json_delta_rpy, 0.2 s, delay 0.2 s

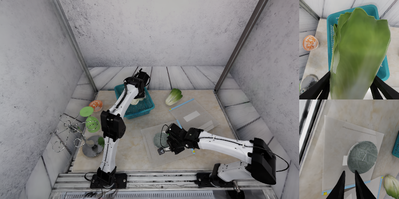R 170 -50 102, 21 30 -93, 85 42 32, 24. L 483 175 215, 47 25 -85, 24 -96 -15, 74. Camera -134 73 878, 66 -1 -75, -1 -100 0

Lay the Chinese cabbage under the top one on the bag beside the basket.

{"right": {"position": {"x": 0.2, "y": -10.3, "z": 8.3}, "rotation": {"roll": 1.3, "pitch": -0.2, "yaw": -4.3}, "grip": 0.25}, "left": {"position": {"x": -8.3, "y": -25.6, "z": 4.1}, "rotation": {"roll": -0.8, "pitch": -1.4, "yaw": -1.9}, "grip": 0.35}}
